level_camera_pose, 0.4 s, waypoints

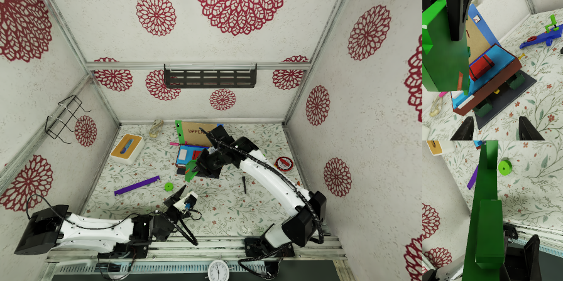R -60 608 353, -69 73 3, 66 65 -38, 8. L -98 692 304, 41 18 89, 71 55 -44, 42. Camera 879, 0 77 64, 100 0 0
R485652338431573503566565462008 L476673326541518589571555456042

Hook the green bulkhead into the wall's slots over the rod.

R485651338431572504566565464000
